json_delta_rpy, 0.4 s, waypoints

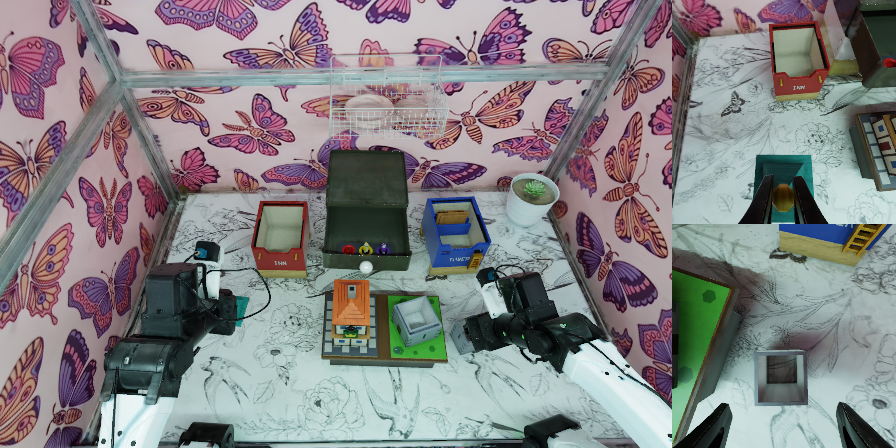R 238 -236 127, 49 13 -86, 28 -96 1, 75. L 233 281 274, 74 -9 -66, -13 -99 -1, 13. Camera -123 71 906, 64 0 -77, -1 -100 -1

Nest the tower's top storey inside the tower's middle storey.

{"right": {"position": {"x": 16.0, "y": 7.8, "z": -17.8}, "rotation": {"roll": 1.2, "pitch": -1.8, "yaw": 0.4}, "grip": 0.80}, "left": {"position": {"x": 0.1, "y": 0.0, "z": -0.1}, "grip": 0.07}}
